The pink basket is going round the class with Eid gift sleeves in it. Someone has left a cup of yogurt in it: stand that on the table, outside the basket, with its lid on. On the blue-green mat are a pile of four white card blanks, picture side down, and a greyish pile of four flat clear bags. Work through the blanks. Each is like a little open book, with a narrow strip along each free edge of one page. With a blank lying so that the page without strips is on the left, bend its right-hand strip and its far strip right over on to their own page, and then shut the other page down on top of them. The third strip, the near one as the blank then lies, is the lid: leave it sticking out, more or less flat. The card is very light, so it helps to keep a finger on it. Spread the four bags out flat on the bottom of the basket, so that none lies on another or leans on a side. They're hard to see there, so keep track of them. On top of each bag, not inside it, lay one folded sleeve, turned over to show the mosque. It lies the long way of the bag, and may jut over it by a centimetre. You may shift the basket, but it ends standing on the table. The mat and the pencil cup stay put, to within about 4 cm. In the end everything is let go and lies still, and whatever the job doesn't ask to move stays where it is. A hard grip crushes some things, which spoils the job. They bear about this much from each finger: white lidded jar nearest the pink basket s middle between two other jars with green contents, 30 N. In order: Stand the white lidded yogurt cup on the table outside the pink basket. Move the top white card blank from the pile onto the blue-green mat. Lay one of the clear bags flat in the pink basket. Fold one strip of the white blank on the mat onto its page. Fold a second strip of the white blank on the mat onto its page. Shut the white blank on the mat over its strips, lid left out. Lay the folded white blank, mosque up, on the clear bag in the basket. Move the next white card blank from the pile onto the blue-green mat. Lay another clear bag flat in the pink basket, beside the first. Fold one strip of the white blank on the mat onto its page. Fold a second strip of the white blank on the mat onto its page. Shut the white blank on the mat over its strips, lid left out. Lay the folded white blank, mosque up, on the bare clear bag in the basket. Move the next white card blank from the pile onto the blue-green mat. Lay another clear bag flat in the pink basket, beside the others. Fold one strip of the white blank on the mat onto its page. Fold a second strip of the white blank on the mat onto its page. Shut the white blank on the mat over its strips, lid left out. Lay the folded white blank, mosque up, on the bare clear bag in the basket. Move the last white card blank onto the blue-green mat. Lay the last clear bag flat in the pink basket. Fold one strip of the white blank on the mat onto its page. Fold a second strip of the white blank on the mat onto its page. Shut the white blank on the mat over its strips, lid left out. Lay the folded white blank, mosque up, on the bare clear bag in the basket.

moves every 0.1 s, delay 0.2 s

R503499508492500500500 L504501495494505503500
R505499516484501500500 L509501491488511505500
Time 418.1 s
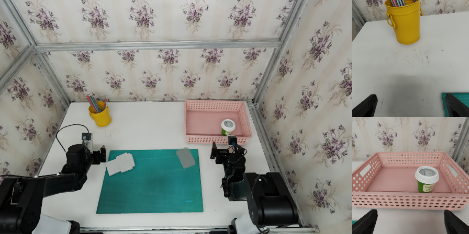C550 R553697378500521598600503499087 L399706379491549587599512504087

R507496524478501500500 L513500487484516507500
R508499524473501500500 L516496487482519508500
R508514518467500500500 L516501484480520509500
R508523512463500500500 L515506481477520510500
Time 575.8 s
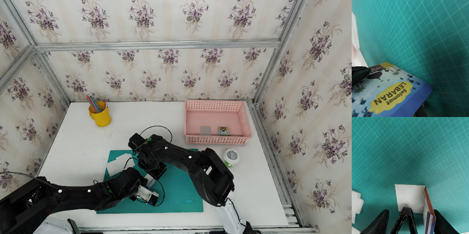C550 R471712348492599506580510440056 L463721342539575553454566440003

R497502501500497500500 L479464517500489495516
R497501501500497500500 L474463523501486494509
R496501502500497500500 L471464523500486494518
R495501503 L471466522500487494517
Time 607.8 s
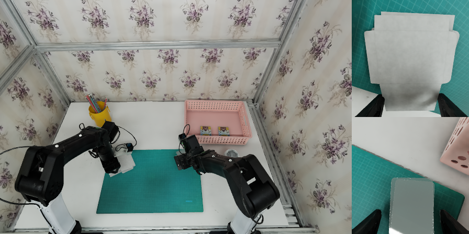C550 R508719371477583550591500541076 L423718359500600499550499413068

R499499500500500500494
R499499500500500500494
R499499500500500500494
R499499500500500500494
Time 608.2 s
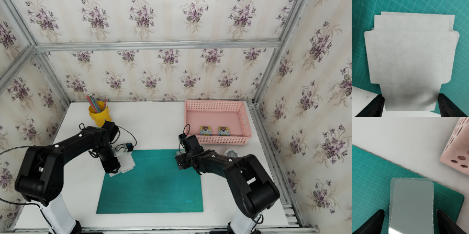C550 R508719371477583550591500541068 L423718359500600499550499413068

R499499500500500500494
R500499500500500500494
R500499501500500500494
R500499501500500500495
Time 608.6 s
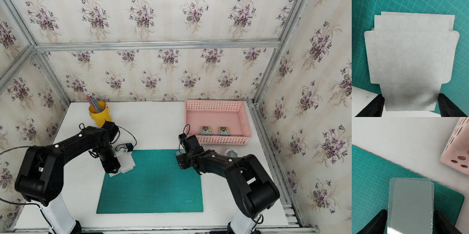C550 R508719371477583550591500541060 L423718359500600499550499413068

R500499500500500500495
R500499500500500500507 L500492500
L500483500
R500484501 L501479499
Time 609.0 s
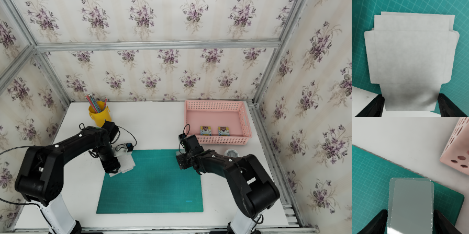C550 R508719371477583550591500541060 L423718359500600499550499413068

R501469502 L502477499
R502455503 L503478497
R502460501 L502484497
R504460499 L509489494499505500500
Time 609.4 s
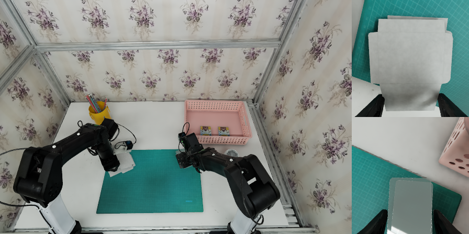C550 R508716371478584549591500541060 L423713359500600499550499413068

R506463496 L515492492499510500500
R506457496499501499500 L520492490500515500500
R505463497 L516492494501513500500
R512466504500502500500 L519492493501516500500
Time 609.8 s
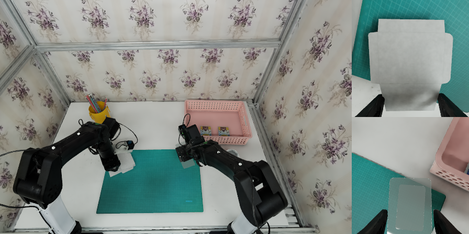C550 R508703373477583550591500541060 L426711358500600497546498411068

R521472510499504499500 L524492491501519499500
R521478511499504499500 L523493492501518499500
R524487517499505499500 L523493492501518499500
R526499519498505499500 L521493493501517499500
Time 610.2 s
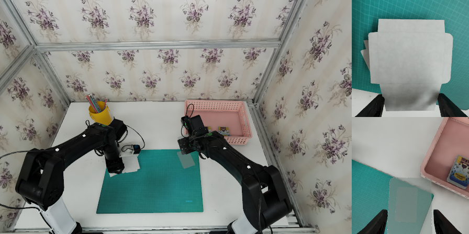C550 R512692376478582552593500538060 L433710355499600497532497405068

R530504525498506499500 L523493492501518499500
R523504520499505499500 L518494494501515500500
R521502521500504500500 L518495493501515500500
R522499524500504500500 L518495493500515500500
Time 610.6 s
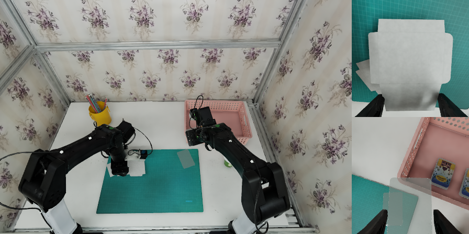C550 R521690383483583553595500530060 L440709352499600498516498401068

R527499531500505501500 L522496491500518500500
R523500524500505500500 L517496493500514500500
R522502522500504500500 L517499493499515500500
R522502522500505500500 L518500492499515501500
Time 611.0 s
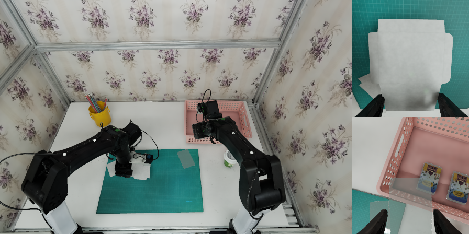C550 R529690392487583554597500524060 L446708350500600499501499400068

R526501530500506500500 L522500491499518501500
R523501523500505500500 L518502492498515501500
R523502523500505500500 L516504492498515501500
R523502523500505500500 L517505492498515502500
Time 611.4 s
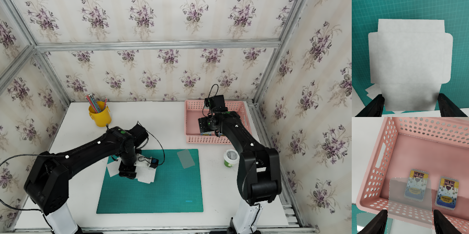C550 R536690400490583555598500518060 L452706348501600500487500401068

R527501530500506500500 L521504490498518502500
R522502522500504500500 L518504492498515501500
R524503521499505500500 L516504492498515502500
R524504521498505500500 L517504492498515502500
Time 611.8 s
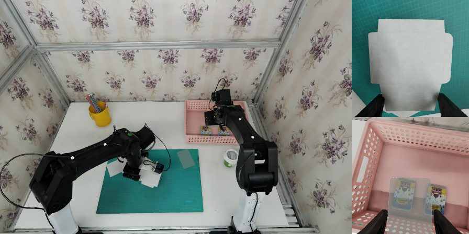C550 R544690408494583556599500511060 L458706346500600500473500404068

R526503528499506500500 L520503491498517502500
R521505521499505500500 L517504491498515502500
R520506515498505500500 L513504492498513502500
R517506512498504500500 L510505494498511502500
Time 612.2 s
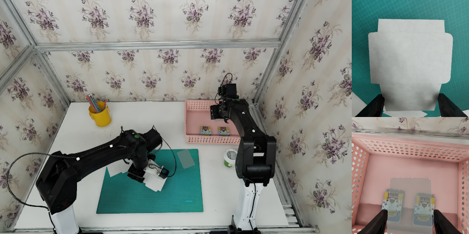C550 R552690417497582557600500505060 L464706343501600500460500408068

R516504514499504500500 L510505494498511502500
R515505512499504500500 L510505494498510502500
R513506509498504500500 L508505494498509502500
R511505507498503500500 L506505495498507502500
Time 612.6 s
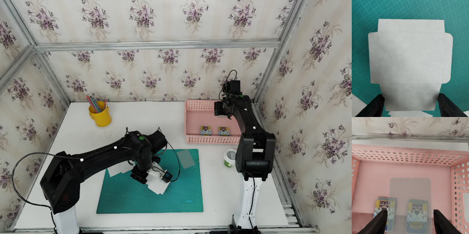C550 R557690422499582557600500501060 L468706342500600500451500413068

R509505506498503500500 L505505496498506502500
R508505505499503500500 L505505496498506502500
R509506506499503500500 L505505496498506502500
R509506506499503500500 L505505496498506502500
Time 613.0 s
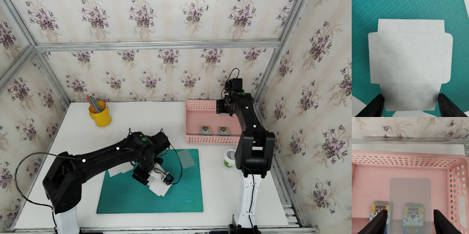C550 R560690425500583557600500499060 L470706341500600500446500416068

R508505505499503500500 L504506496498505502500
R506505502 L502506497498504502500
R504505500 L501506497498503502500
R503505501 L501506498498503502500
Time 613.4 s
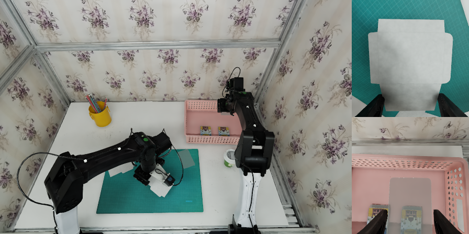C550 R561690426501583556600500498060 L471705341500600500444500417068

R503505501 L501506498498502502500
R503505501 L501506498498502502500
R503504501 L500505498498502502500
R502503501 L500502498
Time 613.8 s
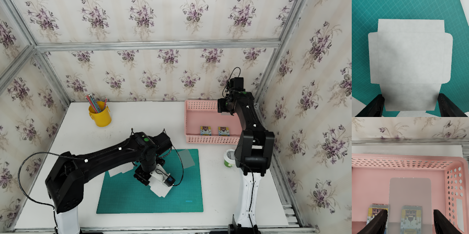C550 R562691426501583556600500498060 L472706340500600499443499418068

R502501501
hold
hold
hold
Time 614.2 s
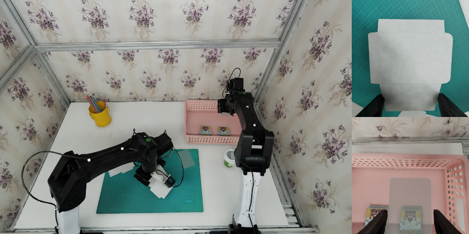C550 R562692426502583555600500497060 L472707340498600498441497419068

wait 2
R500513506 L499505502
R501527512 L498510504
R501540517 L497516505
R501533513 L497515505
R501532513 L495519505
R501528512 L494520507
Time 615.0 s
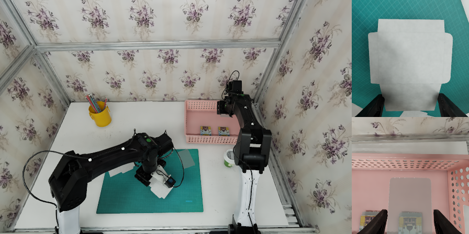C550 R563699429502584555600500496060 L472708340498600498441497420068

R501530513 L493521507
R500534508 L493523508
R500532504 L494523509
R499526501 L494521509
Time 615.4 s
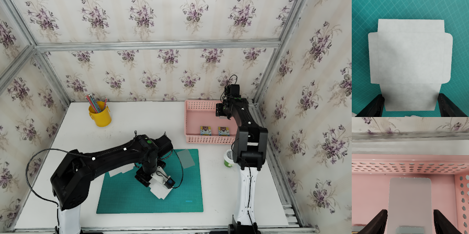C550 R563707433502583556600500496060 L471713341498600497440497420068

R499520501 L494518507
R500517501 L495514505
R500517500 L495511504
R500519499 L495511504
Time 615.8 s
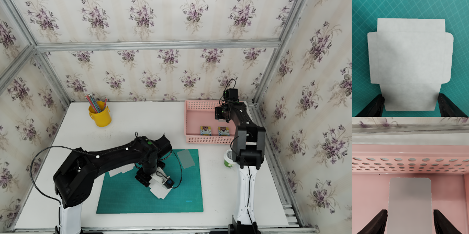C550 R563713434502583556600500496060 L470717343498600497440497420068

R499518498 L494510503
R499518498 L493511503
R499517499 L493512503
R499515498 L493511503
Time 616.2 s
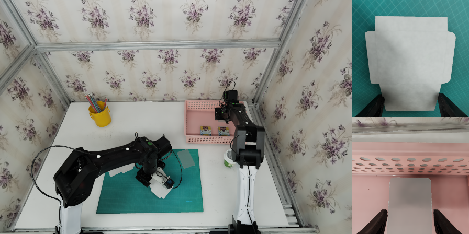C550 R563716435503582557600500496060 L471718344499600498440498420068

R499513498 L493510502
R499510497 L494508501
R499509497 L494507501
R499509497 L494507501
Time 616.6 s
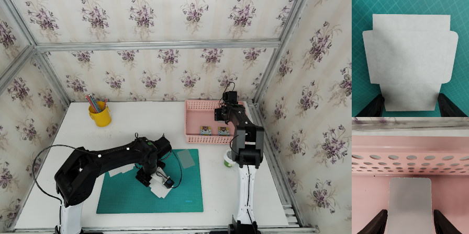C550 R563718435503583556600500496060 L471719344499600498440498420068

R499509497 L494507501
R499508496 L494506501
R499506497 L497504501
R499503499
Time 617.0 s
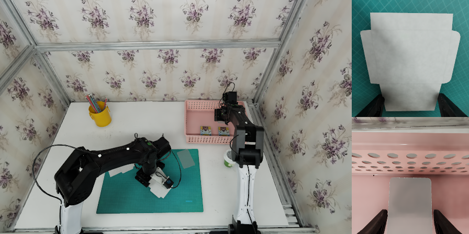C550 R563719435503583556600500496060 L470721344499600498441497420068

hold
hold
hold
hold
